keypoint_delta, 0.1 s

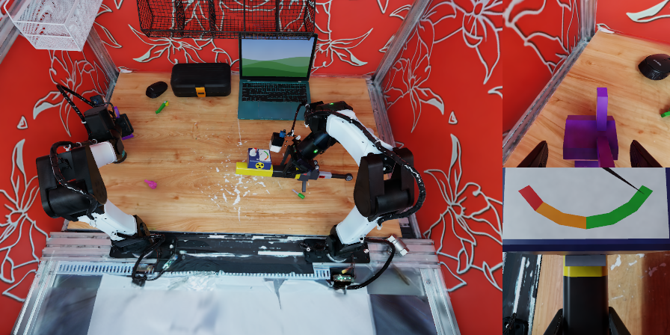R 108 734 369, -62 73 -29, -4 34 94, 33. L -478 764 576, -33 49 81, 93 0 38, 69. Camera 869, 1 89 46, 100 -1 0

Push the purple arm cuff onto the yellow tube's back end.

R500500500499504511500496489 L500502499497503498506502502
